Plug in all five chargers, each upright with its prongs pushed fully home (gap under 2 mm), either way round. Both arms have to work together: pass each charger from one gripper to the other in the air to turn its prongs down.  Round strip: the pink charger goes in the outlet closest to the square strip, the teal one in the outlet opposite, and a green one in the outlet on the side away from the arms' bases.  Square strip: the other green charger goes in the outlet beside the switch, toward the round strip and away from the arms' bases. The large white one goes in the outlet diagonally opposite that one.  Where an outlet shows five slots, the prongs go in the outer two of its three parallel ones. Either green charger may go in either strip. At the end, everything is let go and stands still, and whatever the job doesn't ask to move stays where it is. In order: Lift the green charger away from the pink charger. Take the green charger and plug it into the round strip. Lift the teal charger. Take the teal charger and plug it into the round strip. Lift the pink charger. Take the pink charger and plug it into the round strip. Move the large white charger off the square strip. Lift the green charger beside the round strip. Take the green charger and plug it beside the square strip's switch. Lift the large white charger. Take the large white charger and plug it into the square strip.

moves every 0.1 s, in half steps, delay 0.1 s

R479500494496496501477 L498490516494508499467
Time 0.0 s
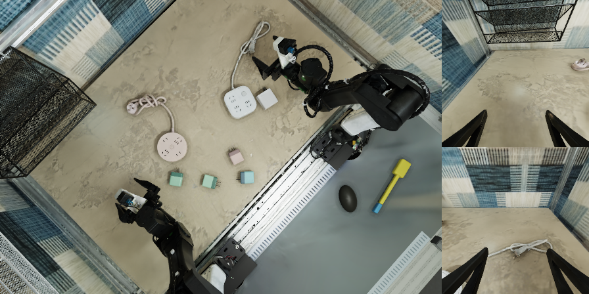C585 R537721349431519570571500571090 L427732233423544547556510582090

R462500489492492498477 L496482534490514499467
R422494477483484499488 L494452567481532496482
R389486463476478499500 L494422595476548497500
R373482442471476495500 L514398608467566490500
R376486429465476490500 L541396605457576485500
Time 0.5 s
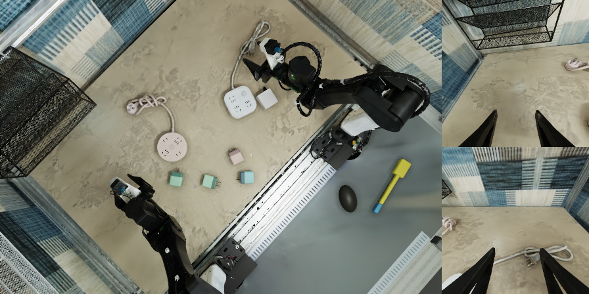C585 R524720344424524560563505578068 L424725242430550552566516573058

R389490413463480484500 L577410583447586475500
R399490406462482479500 L603420561443590468500
R414490392465482475500 L626440532442590459500
R424490385465484473500 L639458511441590450500
R440494377466484467500 L652478491443588442500
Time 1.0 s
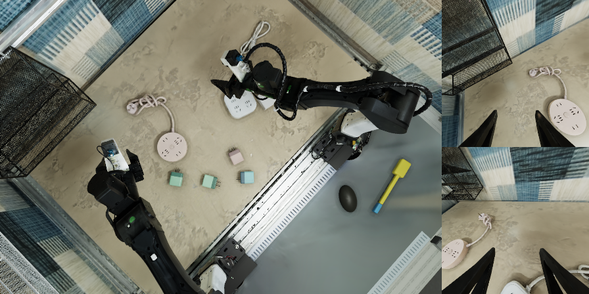C585 R499715324416540536546518587068 L431698262464567564593523529058

R449500373469486463500 L657480476448584439500
R464510366473486456500 L649482464456574438500
R477522360475488452500 L639482461465564439500
R494530357481488446500 L615488460473548448500
R504534358485488445500 L596490463479536457500
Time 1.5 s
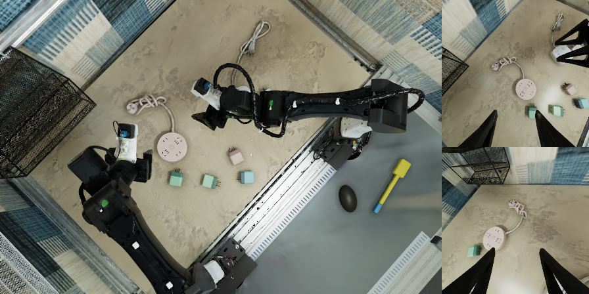C585 R486710294421559514535526590068 L450691263510586550598498483058

R518544361492490441500 L571492470485522467500
R529554363497490437500 L551490479492514477500
R544562368503492436500 L536492486495508482500
R558566373507492435500 L528492491500506486500
R573570382513492436500 L524490496501506487500
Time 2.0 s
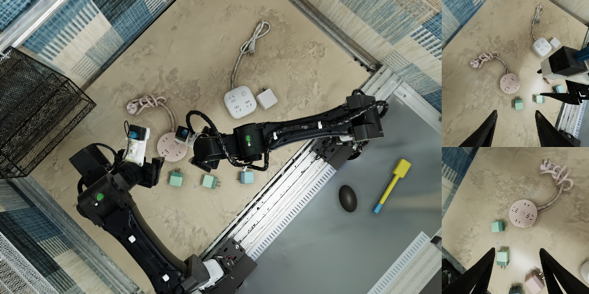C585 R484716262442582499530522593068 L458691259525587541595485473058

R581570391519492437500 L522492497501504487500
R584570416521496445500 L518492498501504490500
R579570438522498454500 L512494499500502493500
R564562474521500467500 L506498501
R544550497519502478500
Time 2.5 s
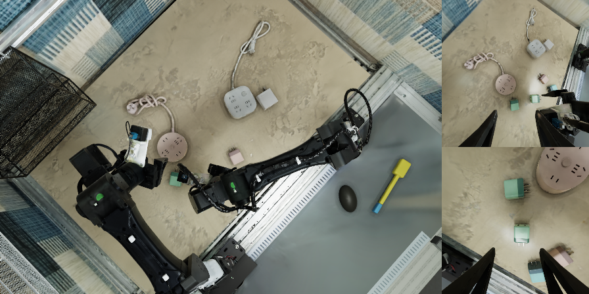C585 R495728238470595501525507596068 L460690259531586541594480471058

R527528511514504488500
R517514515512504492500
R516512513510502493500
R516512513510502493500
R516512513510502493500
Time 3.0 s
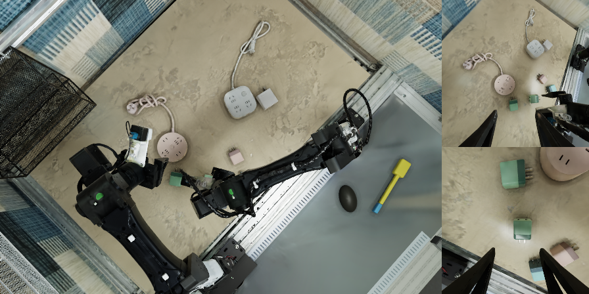C585 R497732237474597503526504596068 L461690259531586541594479471058

R516512513510502493500
R516512513510500493500
R514510507507500493500
R511510505506500494500
R506506501
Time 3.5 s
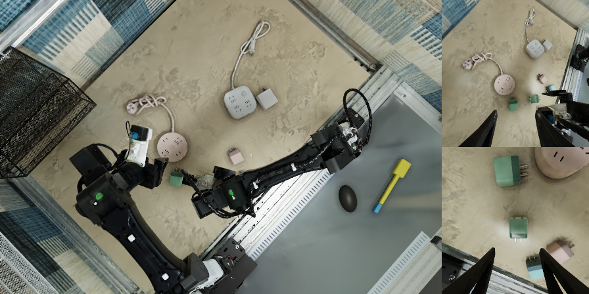C585 R499733239477597507527500596068 L461690259532586541594479471058

hold
R497496499
R496494498
R496494498
R496494498
R496494498
R496494498
R496494498
R496494498
R505492516498494494486
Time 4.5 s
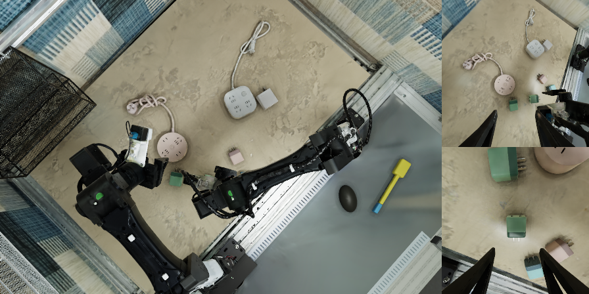C585 R500734239479597509527498596068 L461690259532586541594479471058

R517492532498488487486
R549486537497468471493
R578480535494452458500
R585474520490450459500
R581466506487454466500
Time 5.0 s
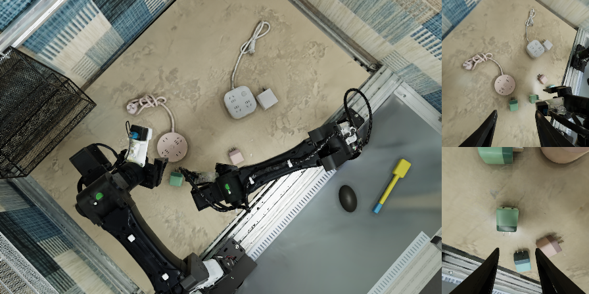C585 R505734244491599508514494599055 L461690259531586541594480471058

R558468500487468477500
R539474498490480485500
R526480500492488491500
R517482501492492496500
R513482501493496497500
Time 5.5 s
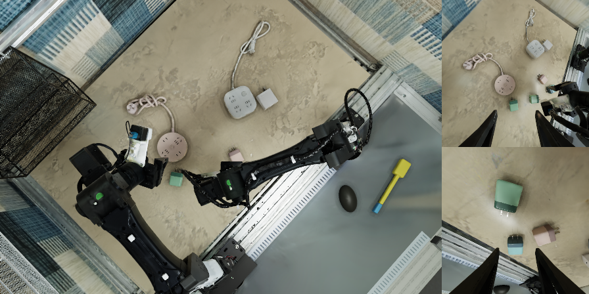C585 R512732244501600504499496600055 L461690259531586541594480471058

R513482501493496497500
R510484501494498499500
R508490502
R507498500
R506506501
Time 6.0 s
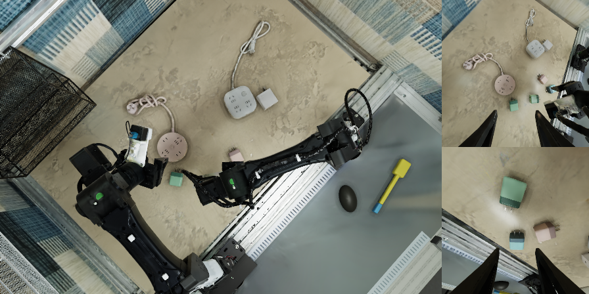C585 R513729244501600501496499600055 L461690259531586541594480471058

R504508502
R502506503
R499504503
R499504503
R501504502
R500504500
hold
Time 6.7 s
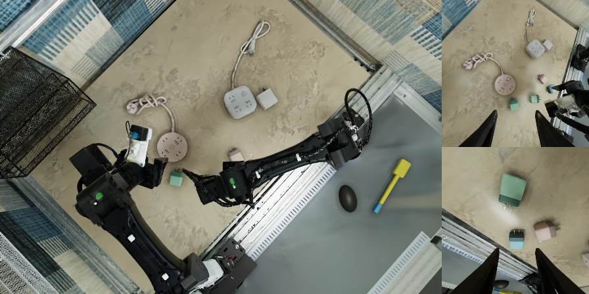C585 R514729244502600501496500600055 L461690259531586541594480471058

hold
hold
R478508495503510508513
R459514489505518518513
R429524483507534532507
R405532476507544543500
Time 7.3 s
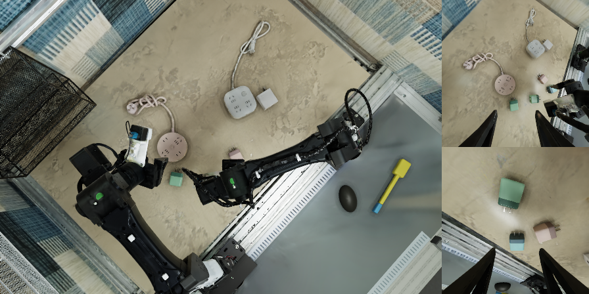C585 R512730244499600501501499600067 L461690259531586541594480471058

R410534473505542540500
R422530473504538536500
R446520483502526525500
R463514491502516518500
R475510495503510512500
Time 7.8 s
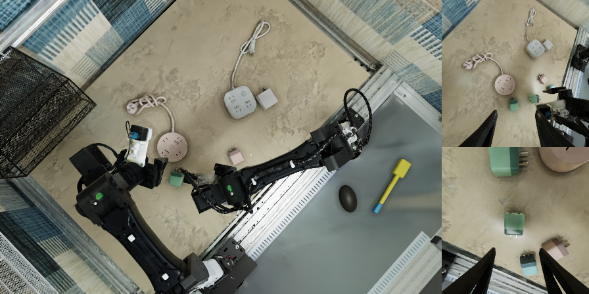C585 R501733240481598505522499598067 L461690259531586541594480471058

R482510495503506508500
R488512496503504505500
R488512496503502505500
R489512495
R495512496
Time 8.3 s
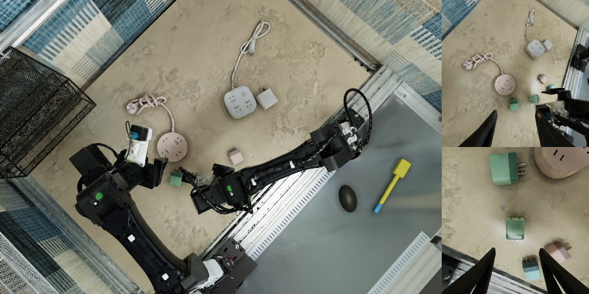C585 R498733240478597506525500597067 L461690259531586541594480471058

R499508498
hold
hold
hold
hold
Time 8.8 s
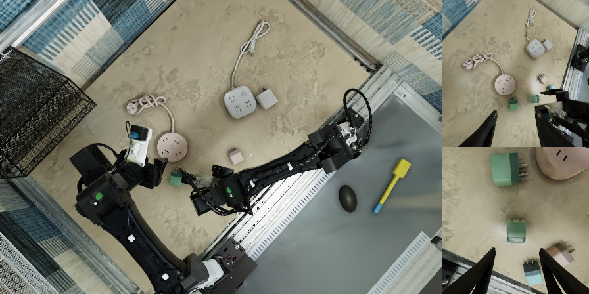C585 R498735240477597507525499597067 L461690259531586541594480471058

R507492503496514498487
R513482506492526496487
R529470512486554490493
R542456516480576487500
R551450519474600486500
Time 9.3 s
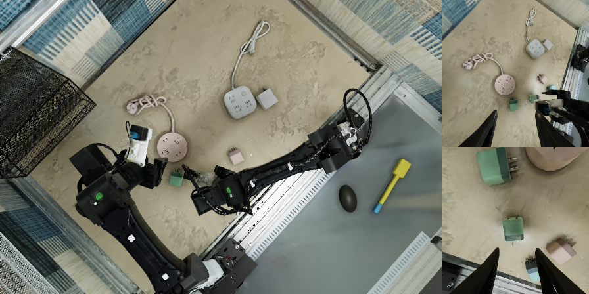C585 R500735241480598508539500592055 L461690259531586541594480471058

R559448521470614484500
R565452522471622485500
R567460525473624484500
R566478521479612483500
R562492517483600482500
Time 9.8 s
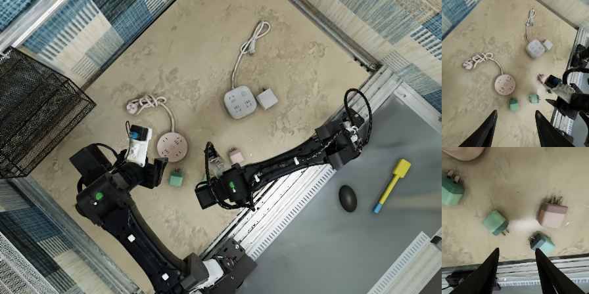C585 R509732244493600506587504548055 L461690259531586541594480471058

R550496510486578486500
R540492510488560489500
R524480503489538495500
R513474501492524498500
R510472501493514500500
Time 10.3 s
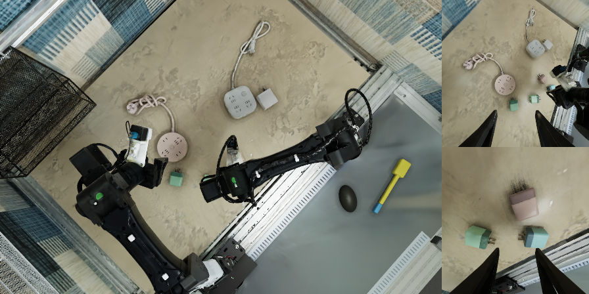C585 R516735246502600504599498510055 L461690259531586541594480471058

R508472502493508500500
R508472502493506500500
R508472502493504500500
R508476502
R509484503
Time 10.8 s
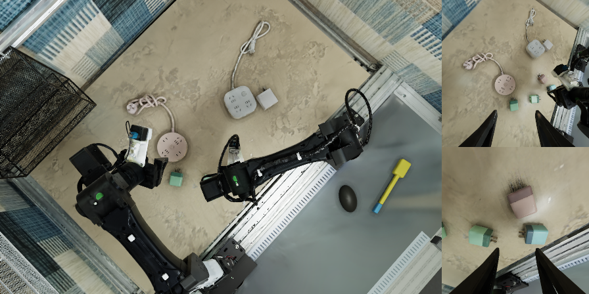C585 R516733246501600501600499506055 L461690259531586541594480471058

R508496502
R506502501
hold
hold
hold
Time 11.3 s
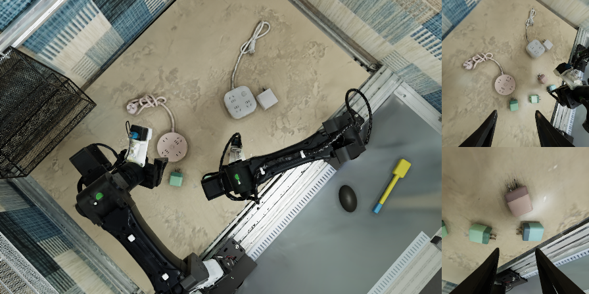C585 R517731246502600500600498505055 L461690259531586541594480471058

hold
R492496498502486503513
R483490497503472505513
R467482490505444511507
R451476487508420516500
R440488485515398519500
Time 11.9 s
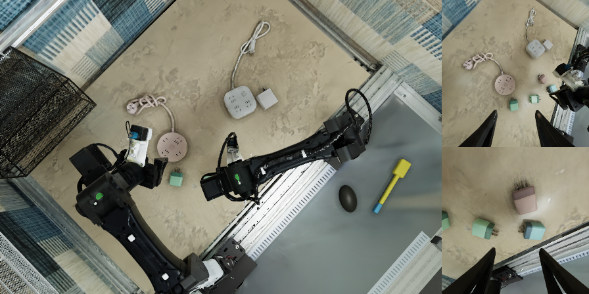C585 R516730245500600499599500514067 L461690259531586541594480471058

R436504483523384521500
R438526479529376519500
R436538475532374520500
R434542476529388519500
R434540476526400521500
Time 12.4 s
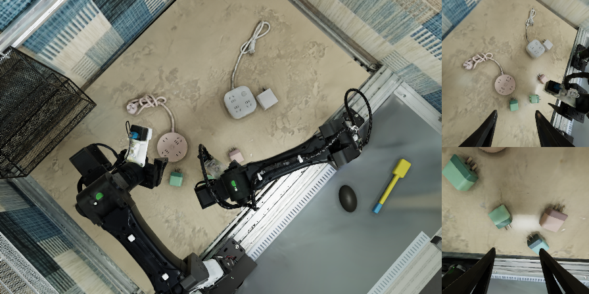C585 R507729243489599504566504575067 L461690259531586541594480471058

R442536481522422519500
R452532482518438517500
R467528486515460512500
R476528489510476508500
R482524491509486506500
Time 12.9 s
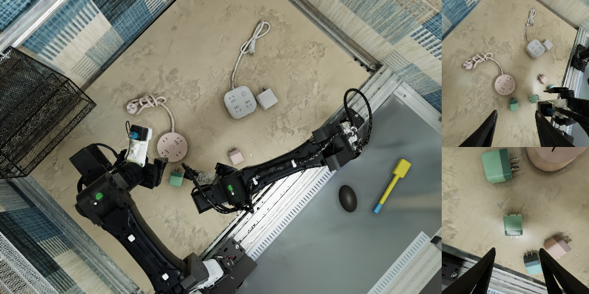C585 R500732241480598506531501595067 L461690259531586541594480471058

R484524491506490506500
R486524493505494504500
R487524492505494504500
R490520492504496502500
R492512496
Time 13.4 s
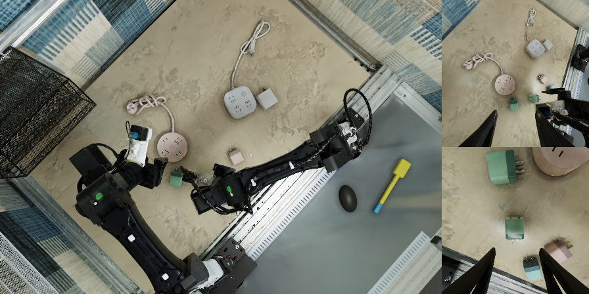C585 R499734240479597507527499596067 L460690259531586541594480471058

R494502499
R496498501
hold
hold
hold
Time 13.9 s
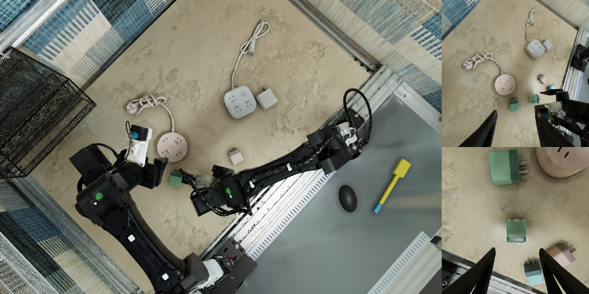C585 R498735240478597507526499597067 L460690259531586541594480471058

R489504502498500494500
R478512503498500489500
R473518503496500486500
R479522504493498483500
R493524507495500484500
R499524503495498489500
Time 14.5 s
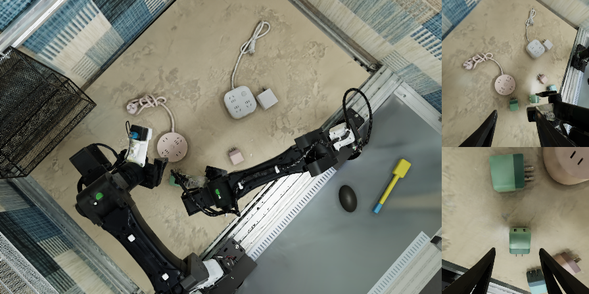C585 R493739239481598507525498597067 L460690259531586541594480471058

R504528499494498492500
R502532499494498494500
R501538497494500494500
R500542500494500494500
R501532497495500496500
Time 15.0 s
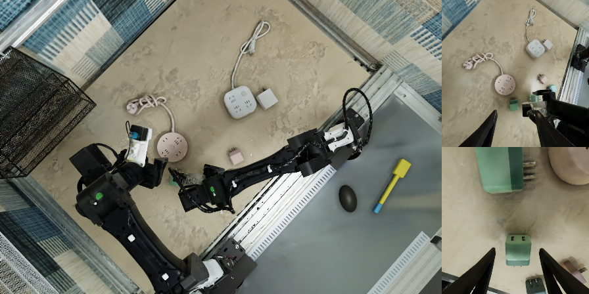C585 R492744240484598507525497597067 L460690259531586541594480471058

R502518499495500496500
R502508496493500497500
R502504499493500497500
R503504498495500496500
R504504499495500496500
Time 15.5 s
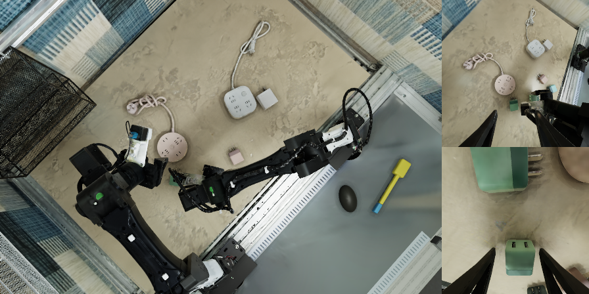C585 R492747240484598507524497597067 L460690259531586541594480471058

R504504499
R506504501
R503504501
hold
hold
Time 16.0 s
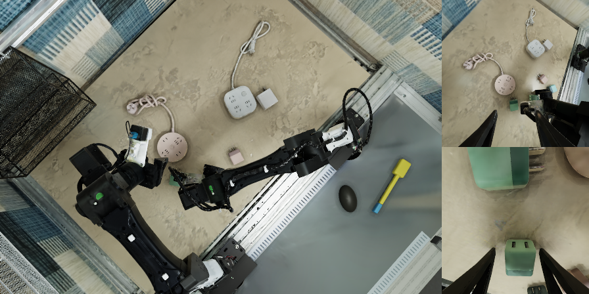C585 R492748240486599505524499597067 L460690259531586541594480471058

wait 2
R503484501
R504468499
R508446497
R508422497
R505418497
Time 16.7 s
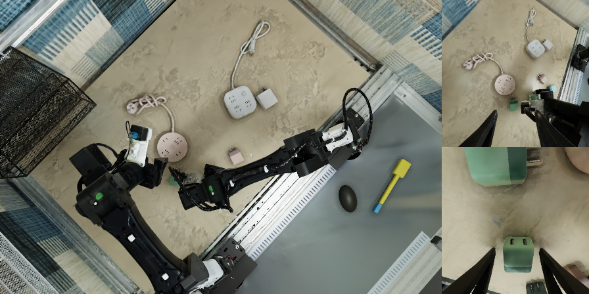C585 R494746240488599505524498597067 L460690259531586541594480471058

R506420498
R506430498499502506500
R503438498498502508500
R499442496497502509500
R498446494497502509500
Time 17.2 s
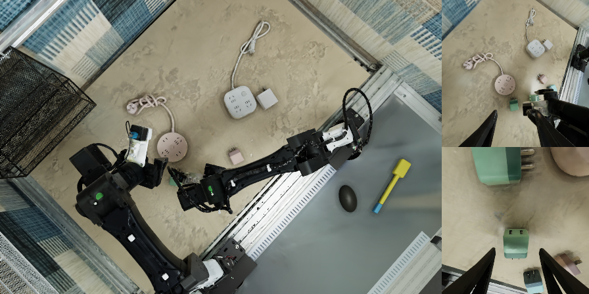C585 R495742241490599506524496597067 L460690259531586541594480471058

R497448495497502509500
R496448493497502509500
R496454493497502509500
R496466493498500508500
R499488496
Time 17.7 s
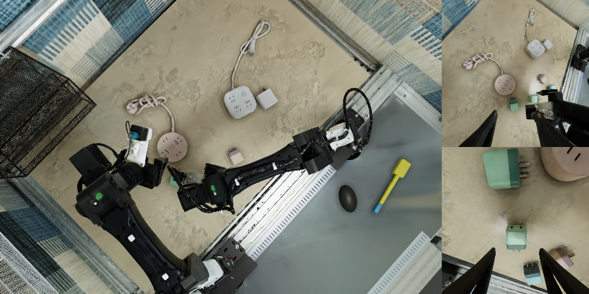C585 R494736240486599505525499597067 L460690259531586541594480471058

R500504500
R499510503
R499510503
R498510504
R498510504
R498510504
R499510503
R498510501
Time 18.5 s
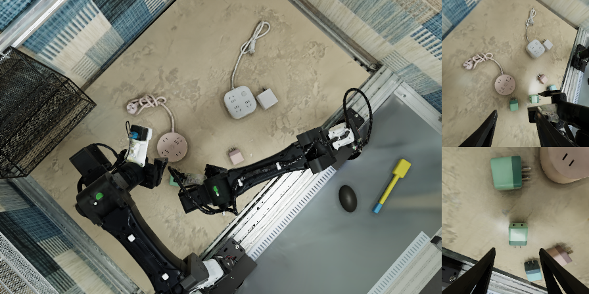C585 R494734240485599505525499597067 L460690259531586541594480471058

R498510501
R498510501
R498524501
R496538501
R494548502
R495556503
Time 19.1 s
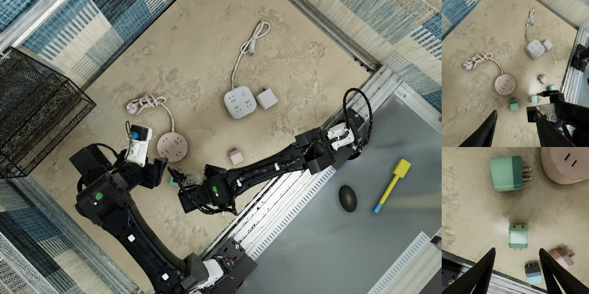C585 R494736240485599505525499597067 L460690259531586541594480471058

R494554506
R492550506
R492544506
R493544504
R497534507
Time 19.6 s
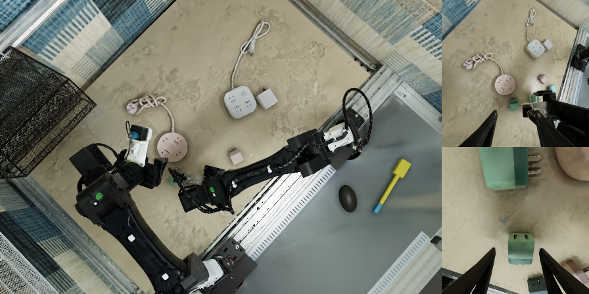C585 R493744239485599505525499597067 L460690259531586541594480471058

R499524506
R501516504
R502512506
R503512508
R504512507
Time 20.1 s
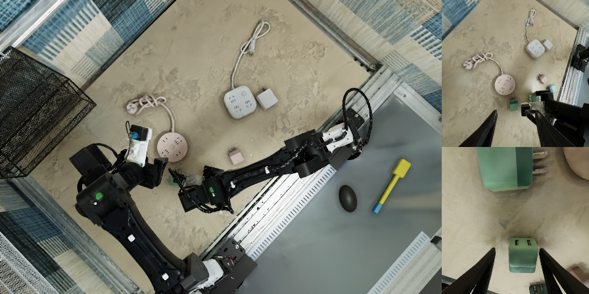C585 R492747239484599505525499597067 L460690259531586541594480471058

R504510507
R503508505
R501504502
hold
hold
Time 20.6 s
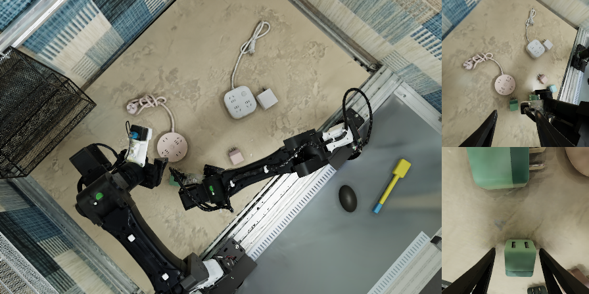C585 R493748240485599505524498597067 L460690259531586541594480471058

hold
R500500500499500498460
R500500500500500500460
R499498498500500500460
R501498497500500500462
R500498500500500500462
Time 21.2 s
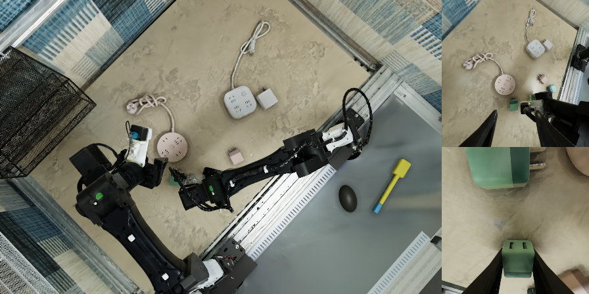C585 R493748240486599505524498597039 L460690259531586541594480471058

R500498500500500500462
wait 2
R499486498
R499474498
R499446498
R499424498
R498422501499500503490
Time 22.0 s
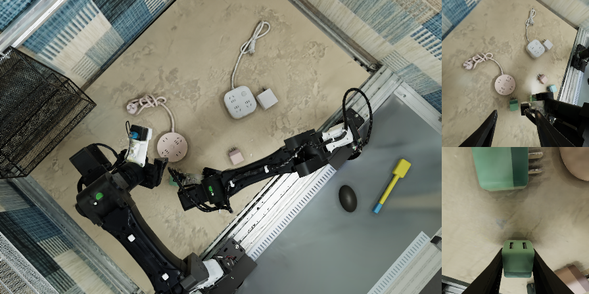C585 R492745240486599505524498597039 L460690259531586541594480471058

R502428506499498503490
R501436512503490512490
R493430514504484524490
R482416524507474543490
R469400530509468561490
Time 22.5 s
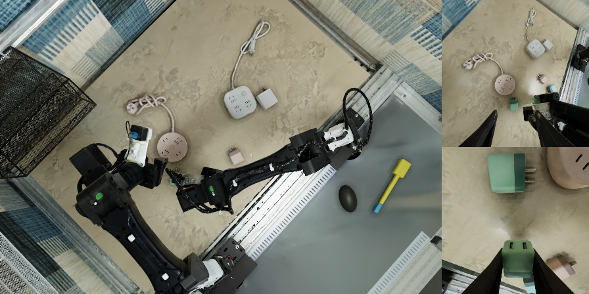C585 R493739241484599506519497598039 L460690259531586541594480471058

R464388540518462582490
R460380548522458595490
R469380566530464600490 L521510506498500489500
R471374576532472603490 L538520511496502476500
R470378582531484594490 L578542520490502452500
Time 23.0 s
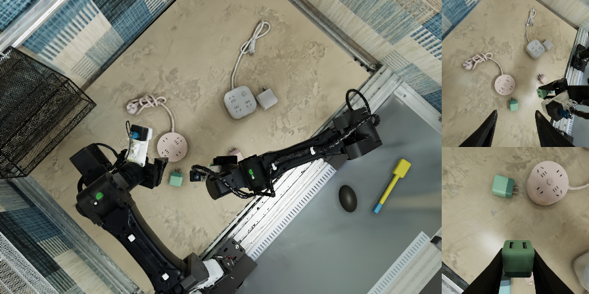C585 R498731250454588509498489599039 L461690259531586541594480471058

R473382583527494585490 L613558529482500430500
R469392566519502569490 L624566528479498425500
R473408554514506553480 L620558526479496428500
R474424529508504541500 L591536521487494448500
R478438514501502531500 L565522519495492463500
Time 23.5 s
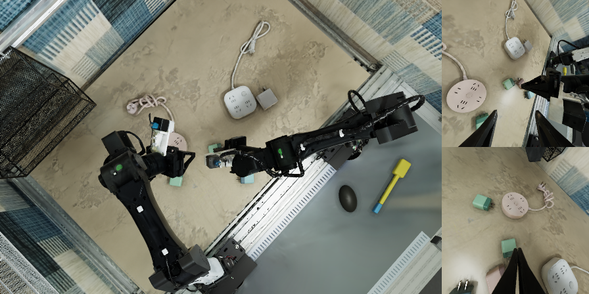C585 R499721266425563519498469595000 L480702263560574530580445475058

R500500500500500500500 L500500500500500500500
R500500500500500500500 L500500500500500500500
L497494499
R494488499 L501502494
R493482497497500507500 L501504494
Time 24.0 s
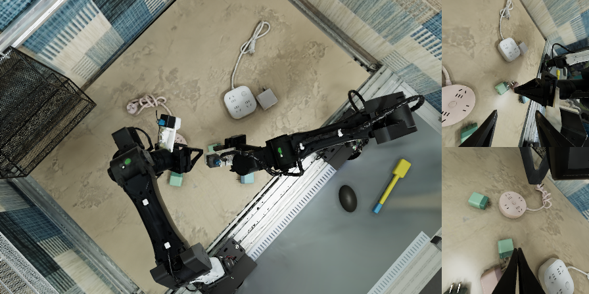C585 R499723268425563520497467594000 L485704265564571530577441476058

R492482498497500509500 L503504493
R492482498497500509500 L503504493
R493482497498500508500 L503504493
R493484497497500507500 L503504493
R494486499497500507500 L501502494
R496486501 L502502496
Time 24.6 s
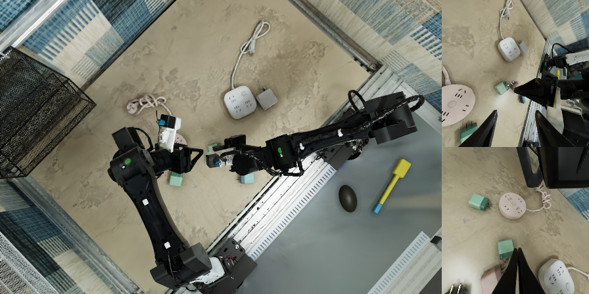C585 R498722267425563520497467594000 L485704265564571529577441476058

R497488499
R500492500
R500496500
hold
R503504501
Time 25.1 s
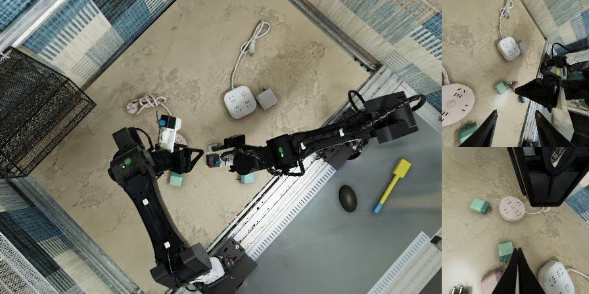C585 R497720267423561519498468595000 L485704265564571529577440476058

R503504501
R503504501
R502504499
R502502499
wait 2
R502502499500500500540 L484496494498492497500
R502502499502500499540 L466494489497486495500
R499512498499498488540 L436488475493470490500
R494522499498496479528 L413480466492458484500
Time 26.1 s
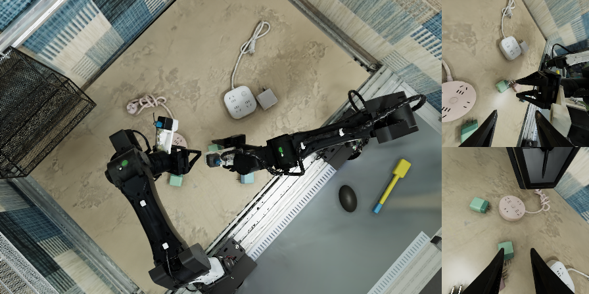C585 R498721267423561519498468595043 L482704263564571530577439480058

R493542500492490459520 L411476460491454479500
R493564500489486443507 L423470460493456478500
R510584501484484425500 L451470473497468481500
R532594498479482413500 L469472482499476484500
R551584493475482416500 L489474495501486487500
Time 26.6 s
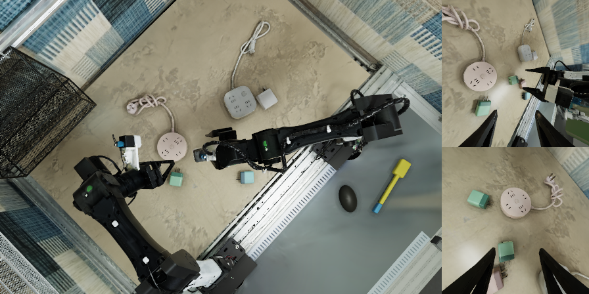C585 R494725269438578511489477597067 L464703255560568542574433504058

R562572492473486422500 L498476501503490491500
R564556489477488436500 L502478506506494494500
R559546487482490447500 L501480509507496496500
R549534487488492460500 L500480507505496497500
R537528490493494471500 L500482507505496497500
